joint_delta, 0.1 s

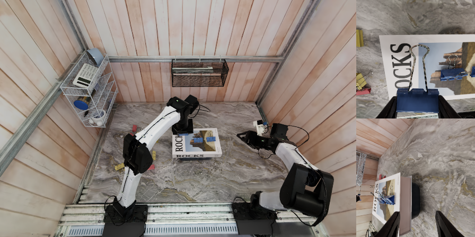R joints -21 79 45 -23 -49 11, 334 -296 151, 61 58 -54, 0 -68 -73, 47. L joints -39 122 126 -84 -1 -40, 343 25 192, 14 -9 -99, 0 -100 9, 49. Camera -122 61 883, 63 -1 -78, -2 -100 0

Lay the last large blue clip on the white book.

R500500500500500500501 L492560497494485455458
